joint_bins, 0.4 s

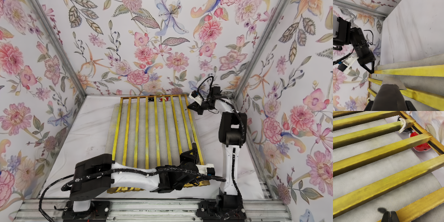R joints -3 141 116 -37 -56 -57, 558 -199 98, 31 81 -49, 93 -36 0, 0. L joints -80 112 69 18 -44 55, 204 -182 160, 80 -52 -31, -40 -7 -92, 33. Camera -126 -41 842, 66 -1 -75, 0 -100 1

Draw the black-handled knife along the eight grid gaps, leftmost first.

128 128 128 127 128 128 0 107 133 140 102 110 104 0
